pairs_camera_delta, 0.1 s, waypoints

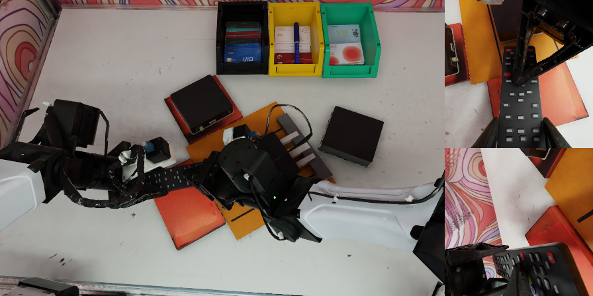R -62 47 656, -75 -13 65, 48 57 67, 0. L -120 61 654, 68 18 72, 23 87 -43, 45. Camera 696, -5 -42 -91

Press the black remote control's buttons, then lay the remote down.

R: position x=+9 y=+14 z=+13 rotation rx=-1.9 ry=+2.3 rz=-1.3 | L: position x=+3 y=-6 z=-3 rotation rx=+1.2 ry=+1.4 rz=-0.2 grip=-15
